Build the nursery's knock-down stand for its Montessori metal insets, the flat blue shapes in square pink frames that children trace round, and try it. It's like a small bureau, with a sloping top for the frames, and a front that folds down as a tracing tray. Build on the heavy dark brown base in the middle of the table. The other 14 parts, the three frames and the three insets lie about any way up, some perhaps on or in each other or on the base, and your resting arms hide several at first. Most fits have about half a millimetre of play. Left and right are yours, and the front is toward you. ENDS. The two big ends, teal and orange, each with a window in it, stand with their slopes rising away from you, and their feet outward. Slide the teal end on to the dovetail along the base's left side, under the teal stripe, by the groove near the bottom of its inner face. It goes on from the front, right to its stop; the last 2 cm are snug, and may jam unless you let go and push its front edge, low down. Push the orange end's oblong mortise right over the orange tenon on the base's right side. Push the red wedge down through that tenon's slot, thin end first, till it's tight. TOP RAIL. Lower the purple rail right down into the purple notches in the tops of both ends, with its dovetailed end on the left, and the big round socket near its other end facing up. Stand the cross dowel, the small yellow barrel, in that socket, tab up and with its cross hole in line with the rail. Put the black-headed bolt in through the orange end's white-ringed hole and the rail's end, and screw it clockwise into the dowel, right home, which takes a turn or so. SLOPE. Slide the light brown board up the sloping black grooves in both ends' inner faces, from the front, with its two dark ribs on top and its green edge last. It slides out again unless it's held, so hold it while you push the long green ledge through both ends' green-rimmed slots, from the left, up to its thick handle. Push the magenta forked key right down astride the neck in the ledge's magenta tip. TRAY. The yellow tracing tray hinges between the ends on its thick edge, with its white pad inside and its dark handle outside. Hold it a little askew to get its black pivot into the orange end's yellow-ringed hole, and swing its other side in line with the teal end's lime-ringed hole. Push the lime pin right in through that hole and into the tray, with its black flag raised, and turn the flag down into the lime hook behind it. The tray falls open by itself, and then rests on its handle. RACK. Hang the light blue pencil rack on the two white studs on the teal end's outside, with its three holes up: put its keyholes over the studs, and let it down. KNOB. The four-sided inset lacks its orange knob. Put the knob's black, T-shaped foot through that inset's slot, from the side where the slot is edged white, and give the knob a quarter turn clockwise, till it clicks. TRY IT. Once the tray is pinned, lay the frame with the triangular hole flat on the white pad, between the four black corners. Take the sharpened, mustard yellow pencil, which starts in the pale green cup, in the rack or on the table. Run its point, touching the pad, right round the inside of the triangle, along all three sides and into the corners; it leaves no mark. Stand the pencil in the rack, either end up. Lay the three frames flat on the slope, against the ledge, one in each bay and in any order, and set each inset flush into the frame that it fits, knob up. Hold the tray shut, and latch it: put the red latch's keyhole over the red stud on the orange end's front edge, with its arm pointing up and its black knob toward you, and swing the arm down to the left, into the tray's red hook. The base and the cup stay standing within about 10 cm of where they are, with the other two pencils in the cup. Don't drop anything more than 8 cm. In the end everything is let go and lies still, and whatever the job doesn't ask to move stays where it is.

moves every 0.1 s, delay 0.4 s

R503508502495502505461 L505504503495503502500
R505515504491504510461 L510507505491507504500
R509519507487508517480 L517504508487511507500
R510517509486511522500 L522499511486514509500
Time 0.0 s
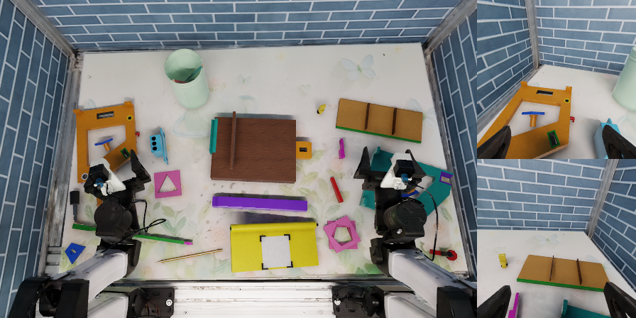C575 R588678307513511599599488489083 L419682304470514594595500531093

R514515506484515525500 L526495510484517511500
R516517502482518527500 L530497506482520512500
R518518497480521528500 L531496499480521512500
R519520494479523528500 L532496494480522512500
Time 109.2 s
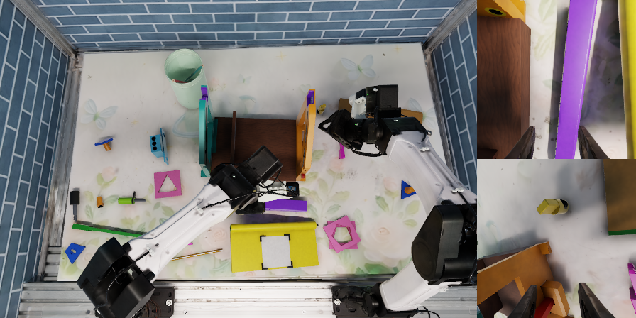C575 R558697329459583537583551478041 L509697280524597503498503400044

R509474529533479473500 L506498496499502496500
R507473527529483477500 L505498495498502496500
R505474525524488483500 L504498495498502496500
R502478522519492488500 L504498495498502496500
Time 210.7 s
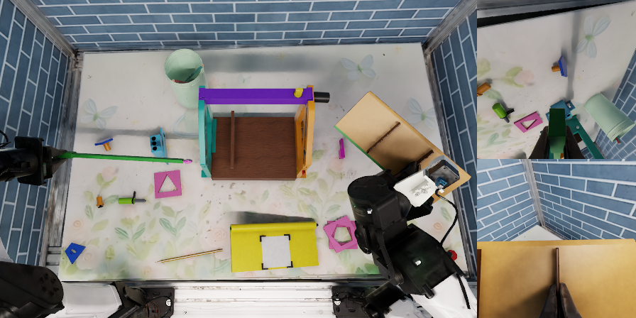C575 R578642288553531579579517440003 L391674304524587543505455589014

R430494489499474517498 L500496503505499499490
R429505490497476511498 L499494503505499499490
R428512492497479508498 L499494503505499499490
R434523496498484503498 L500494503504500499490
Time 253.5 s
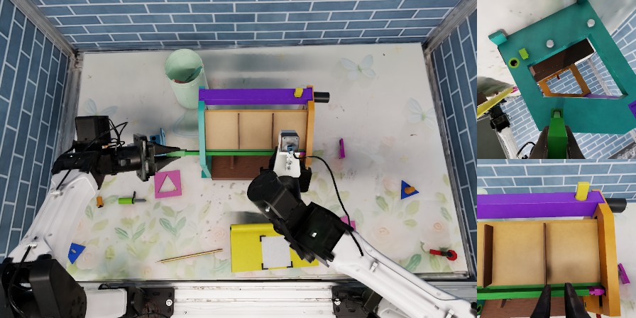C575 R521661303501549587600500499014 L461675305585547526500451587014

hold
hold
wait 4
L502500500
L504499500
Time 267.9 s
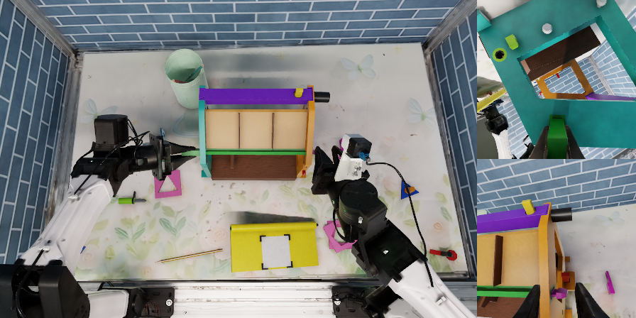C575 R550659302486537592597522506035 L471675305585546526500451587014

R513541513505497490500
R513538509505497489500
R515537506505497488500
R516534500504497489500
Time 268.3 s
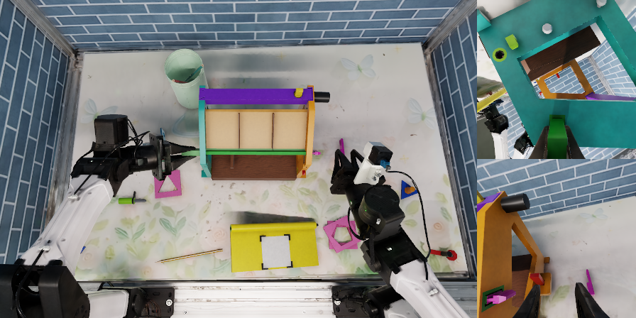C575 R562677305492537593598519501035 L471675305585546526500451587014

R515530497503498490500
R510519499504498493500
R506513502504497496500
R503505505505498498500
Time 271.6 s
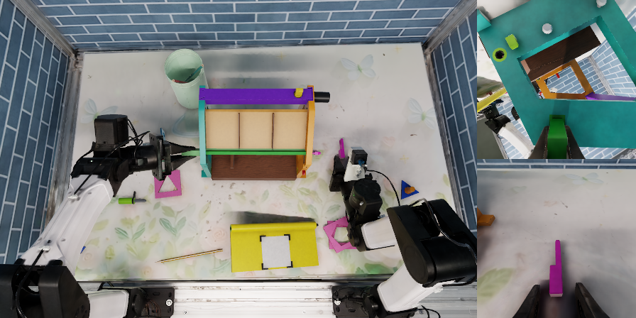C575 R572712312498543590600498503035 L471675305585546526500451587014

R500499502
R500499502
R500499502
hold
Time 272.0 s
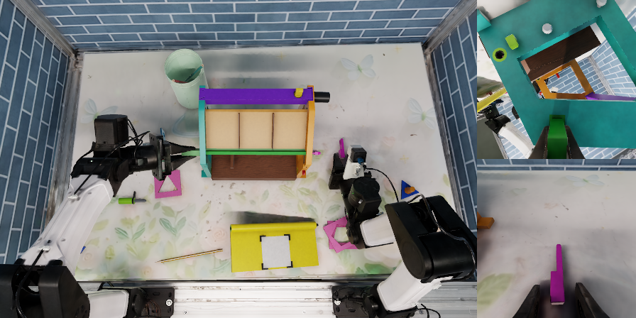C575 R572712313498542591600498503035 L471675305585546526500451587014

hold
hold
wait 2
R500500500500500500465
R500500500500500500465
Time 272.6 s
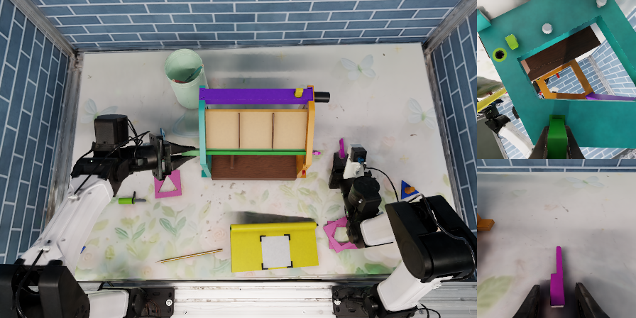C575 R572712314498542591600498503035 L471675305585546526500451587014

R500500500500500500486
R500500500500500500490
R500500500500500500490
R500500500500500500489
hold
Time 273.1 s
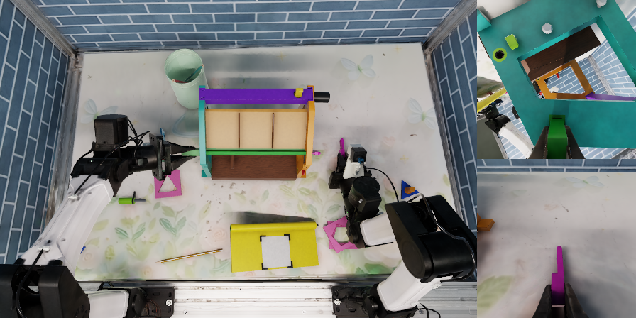C575 R572712314498542591600499503011 L471675305585546526500451587014

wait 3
R501495500498500501490
R501490499497500501490
R504482499495503502490
R505475500494506504490
R506475499491508506490
R507480497487509508490
R509485491484511509490
R510487486482511509490
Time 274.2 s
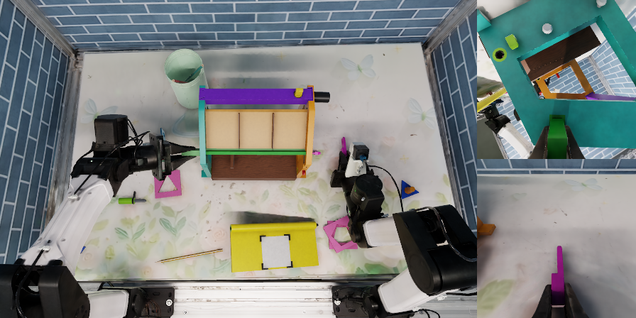C575 R572704315499542591600500501011 L471675305585546526500451587014

R510484481482511509490
R509479479482512509490
R504474476482510509490
R500471473482508508490
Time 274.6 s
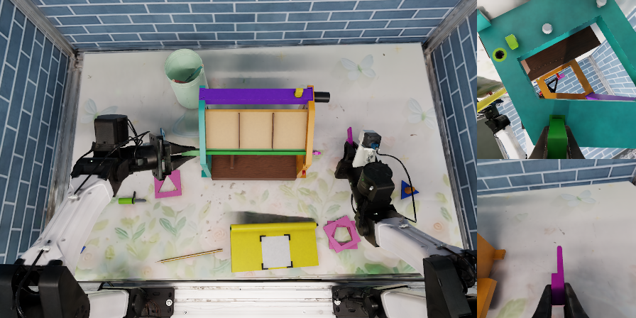C575 R573694317500547588600508496011 L471675305585546526500451587014

R494470469481505508490
R490469467480503507490
R480468465480499507490
R475467463479496507490
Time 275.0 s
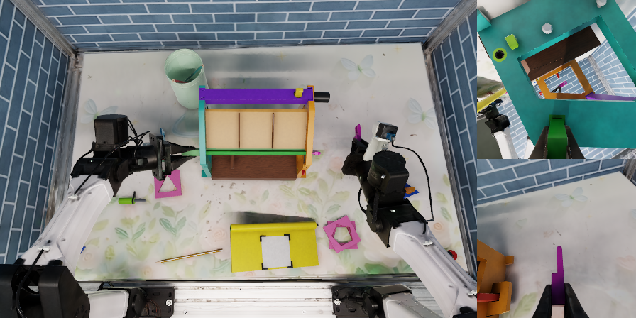C575 R574680314502557582598517486011 L471675305585546526500451587014

R472469459477493506490
R471471457475492504490
R471479457471492501490
R472490457467492498490
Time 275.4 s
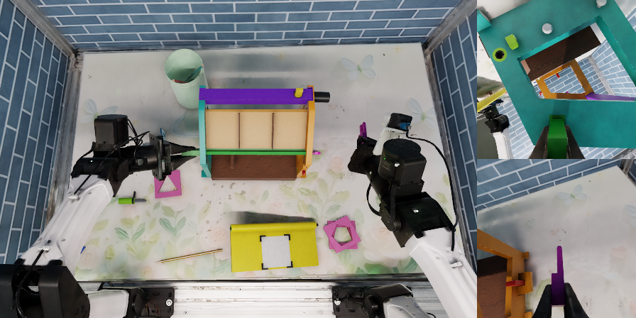C575 R569667310498565576597520485011 L471675305585546526500451587014

R474504459463492494490
R477511459461492491490
R479515462463492488490
R482515464465493487490
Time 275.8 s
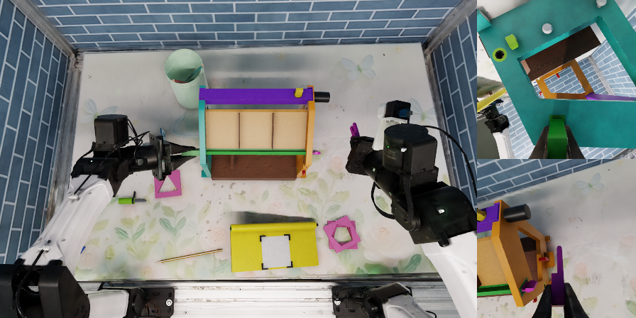C575 R558652304488577563597522492011 L471675305585546526500451587014

R487513466470494488490
R491509469475496490490
R495506473481498492490
R496503477486499493490
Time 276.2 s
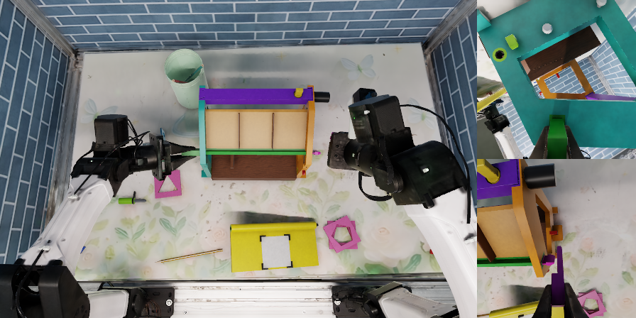C575 R547654301490593535599512497011 L471675305585546526500451587014

R496502482490500495490
R496502486493501496490
R497502488494501497490
R498501490495501497490
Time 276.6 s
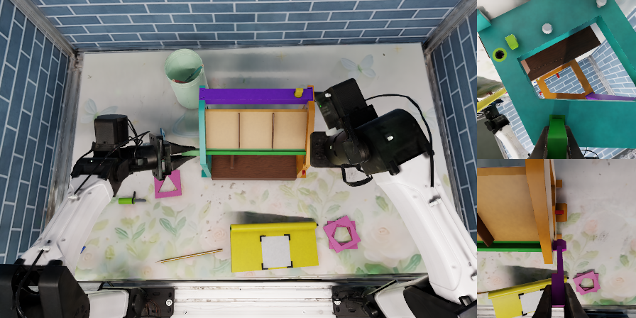C575 R542657298495598519600505501011 L471675305585546526500451587014

R500500489495501497490
R502500489496501497490
R504500487496501497490
R504500487496501497490
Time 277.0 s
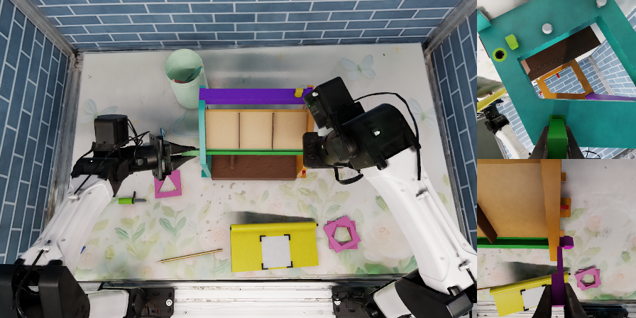C575 R540657298496599516600504502011 L471675305585546526500451587014

R504500488496501497490
R504500488496501497490
R504500489496501498490
R504499493497501498490
R503499496
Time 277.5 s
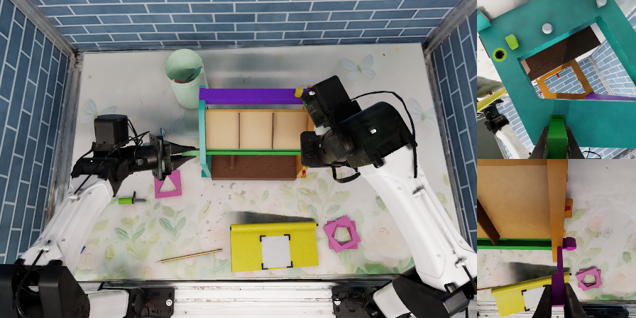C575 R539657297496599515600504502011 L471675305585546526500451587014

R502498498
hold
hold
R500499502
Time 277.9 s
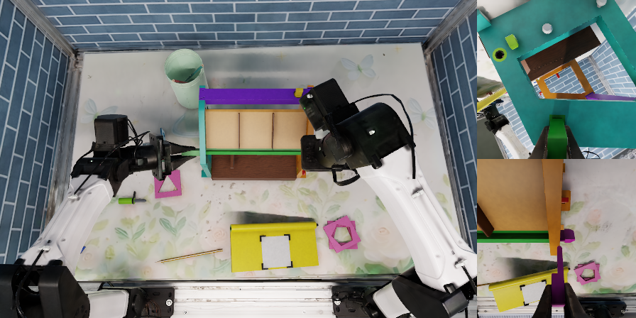C575 R540658295498599512600502501011 L471675305585546526500451587014

hold
hold
hold
hold
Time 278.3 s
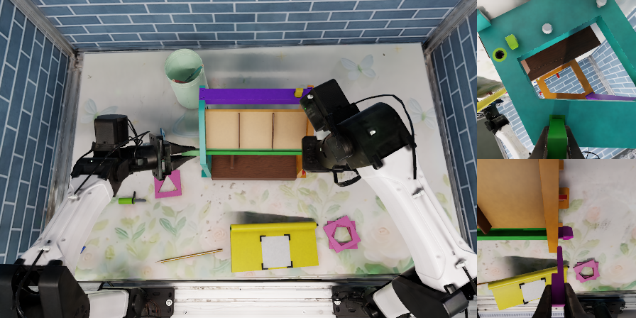C575 R540657294498599512600502501011 L471675305585546526500451587014

R502505503
R504510505500501499490
R504510505
R503509503
R502506502
R503506501
R503506500
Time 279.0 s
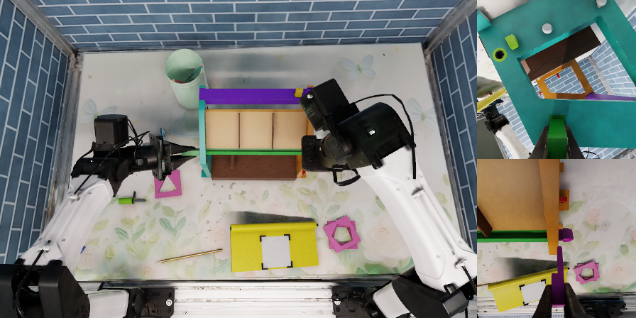C575 R540658295499599512600501500011 L471675305585546526500451587014

R503505500
R502503500
R502501501
hold
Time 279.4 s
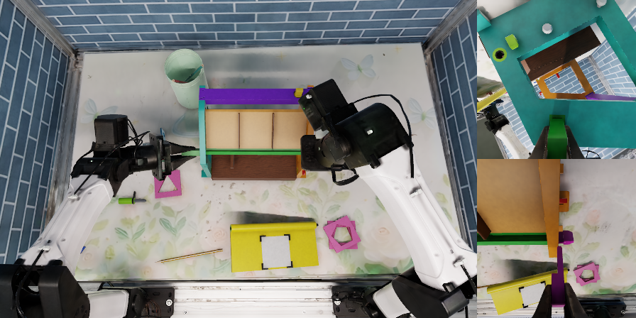C575 R540659295499599512600501500011 L471675305585546526500451587014

hold
hold
hold
hold
